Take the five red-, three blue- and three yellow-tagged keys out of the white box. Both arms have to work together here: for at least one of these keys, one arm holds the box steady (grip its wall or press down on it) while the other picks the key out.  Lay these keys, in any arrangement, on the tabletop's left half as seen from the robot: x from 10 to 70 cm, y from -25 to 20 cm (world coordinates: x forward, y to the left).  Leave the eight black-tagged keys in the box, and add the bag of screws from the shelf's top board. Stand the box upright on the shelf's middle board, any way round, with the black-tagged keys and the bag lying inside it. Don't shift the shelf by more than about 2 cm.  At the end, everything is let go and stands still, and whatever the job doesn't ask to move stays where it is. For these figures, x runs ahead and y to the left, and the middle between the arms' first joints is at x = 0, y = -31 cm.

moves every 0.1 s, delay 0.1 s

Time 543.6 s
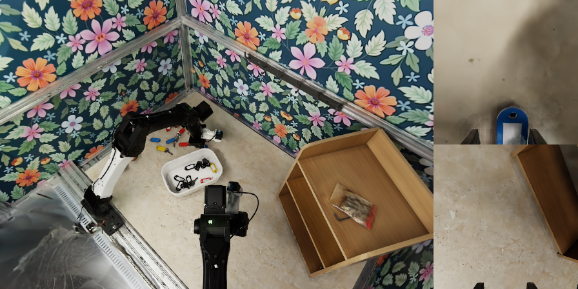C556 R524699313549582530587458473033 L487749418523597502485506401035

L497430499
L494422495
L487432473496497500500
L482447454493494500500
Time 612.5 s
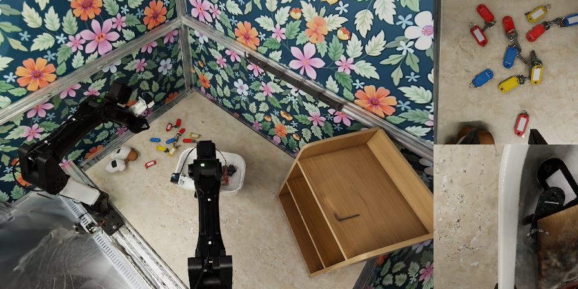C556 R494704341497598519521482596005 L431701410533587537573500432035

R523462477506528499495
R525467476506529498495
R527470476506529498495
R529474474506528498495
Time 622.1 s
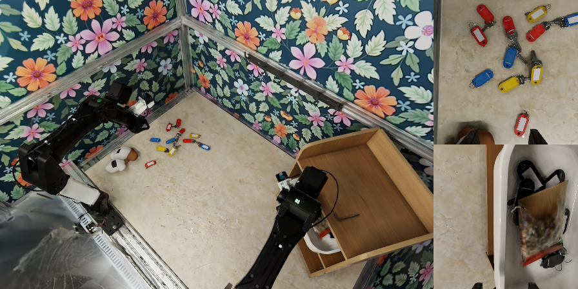C556 R564684312532593519590464524035 L431701410533587537573500432035

R501506500
R501505502
R501505503
R500505503
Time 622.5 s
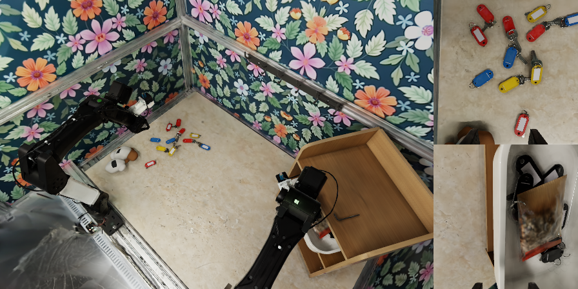C556 R564684311533593517590464523035 L431701410533587537573500432035

R500505503
R500505503
R500505503
R501504502
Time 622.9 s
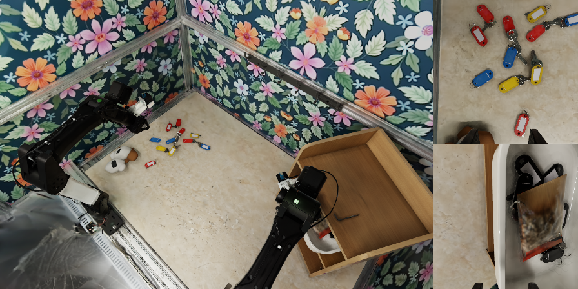C556 R564684311532593517591464522035 L431701410533587537573500432035

R501503502
hold
hold
hold
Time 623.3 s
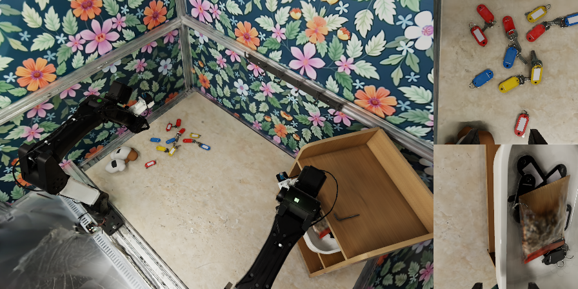C556 R564685312532593517591465522035 L431701410533587537573500432035

hold
R491500498502500490484
R482500496504501480484
R475496493506502471478
R481481495512504464487
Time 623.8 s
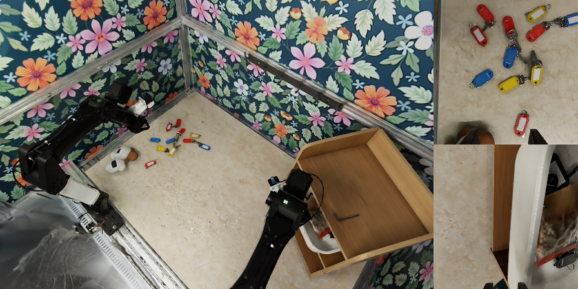C556 R558691310538592513588460527016 L431701410533587537573500432035

R498483500515506461488
R509495502515508461495
R519508505514509461500
R523512508514508461500
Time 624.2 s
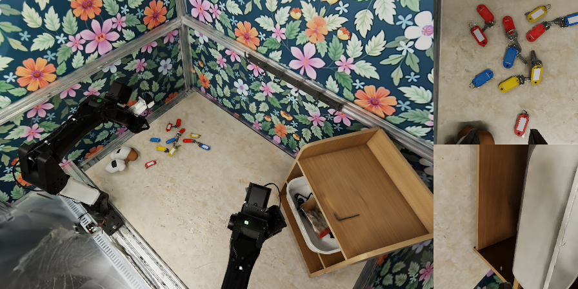C556 R552695308565574519570433525000 L431701410533587537573500432035

R531498512515507469500
R537483515515505477500
R540470517514504484500
R539477514510503490500
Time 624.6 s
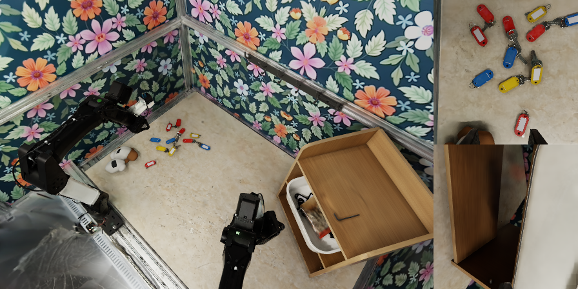C556 R558702310581555521552416518000 L431701410533587537573500432035

R534487511505502494500
R531488511504500496500
R529485513504499496500
R529483514505498496500
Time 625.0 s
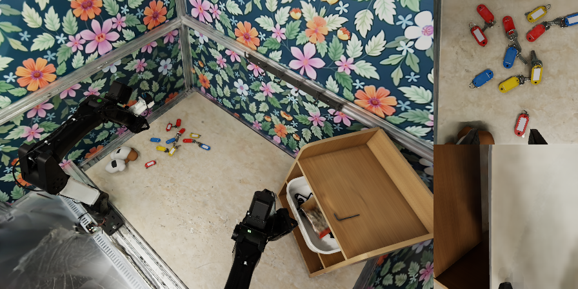C556 R568702312584551519549414515000 L431701410533587537573500432035

R530483514505499496500
R531484513505499496500
R531484513505499496500
R530484513505499497500
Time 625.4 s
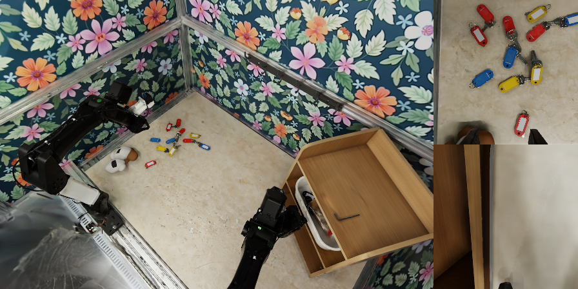C556 R576703314584550519548414515000 L431701410533587537573500432035

R522484511505499497500
R515483508505499496500
R508484506504499496500
R507484505504499497500
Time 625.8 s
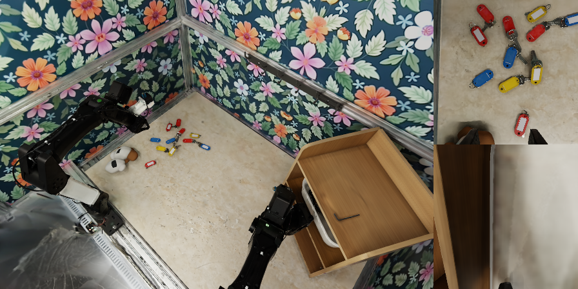C556 R581703316584550520548414515000 L431701410533587537573500432035

R490483499504499497500
R472481495504500497500
R457480488504500497500
R447482483503501498500
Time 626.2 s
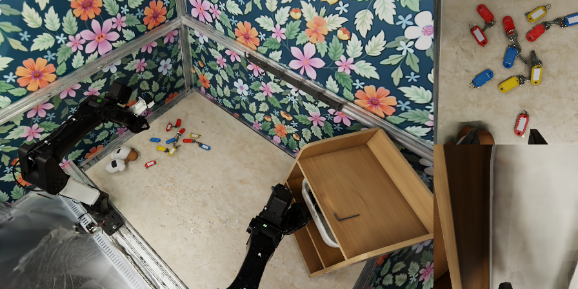C556 R577700317584549522547413515000 L431701410533587537573500432035

R450487477502503499514
R454492475501505500509
R457495474499506500523
R459496473499506500515
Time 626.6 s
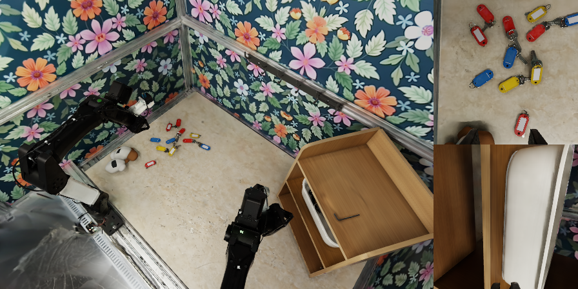C556 R559696315584548527546412513013 L431701410533587537573500432035

R462495473499506499530
R464494472499507499521
R478495475499507499511
R491495480499506498500
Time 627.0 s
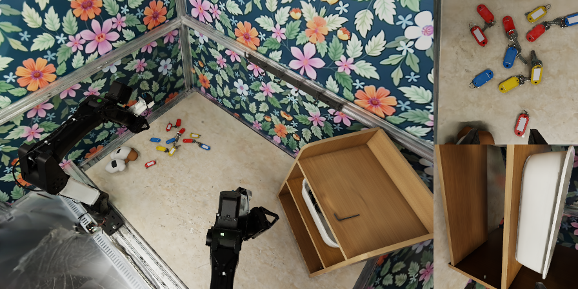C556 R545695311583549526547413514045 L431701410533587537573500432035

R502491484501506498500
R504489489502505497500
R504489490502504498500
R503488492502503498500
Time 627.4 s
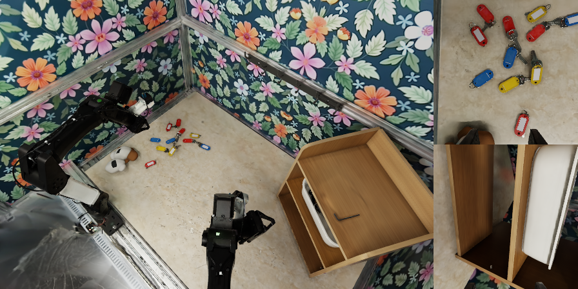C556 R544696309584549523547413515045 L431701410533587537573500432035

R503489494502503498500
R502492496502502498500
R501498498
hold
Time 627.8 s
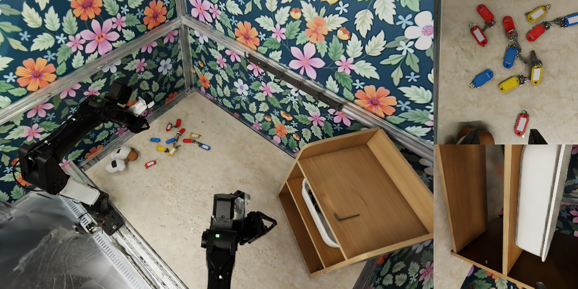C556 R544693307585547522546412511045 L431701410533587537573500432035

R500502500
R500502500
R500503500
R500503500
R500502500
R500502500
R499502500
R499502500
R500502500
R500502500
hold
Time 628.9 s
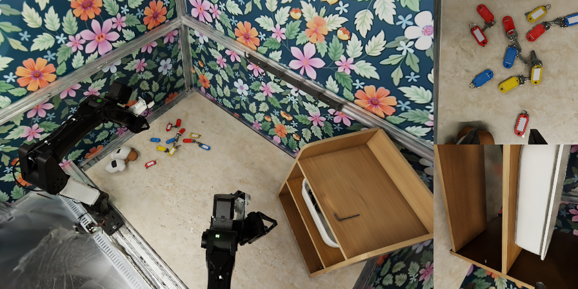C556 R545693307586547522545412511045 L431701410533587537573500432035

hold
hold
hold
hold
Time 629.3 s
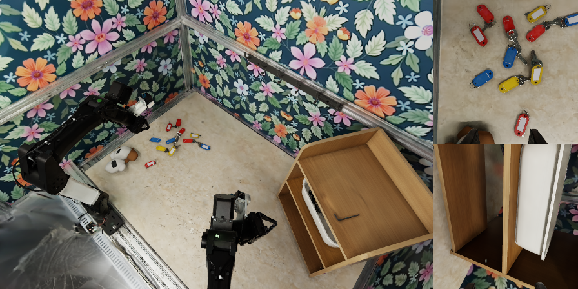C556 R545693307586547522545412511045 L431701410533587537573500432035

hold
hold
hold
hold
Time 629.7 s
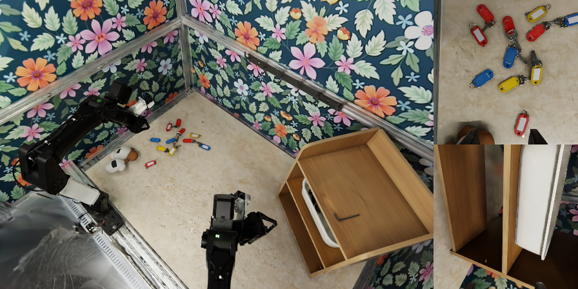C556 R545693307586547522545412511045 L431701410533587537573500432035

hold
hold
hold
hold
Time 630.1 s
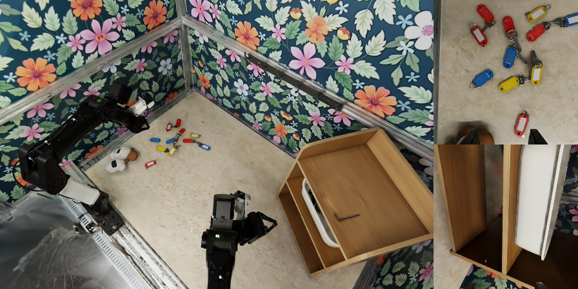C556 R545693307586547522545412511045 L431701410533587537573500432035

done
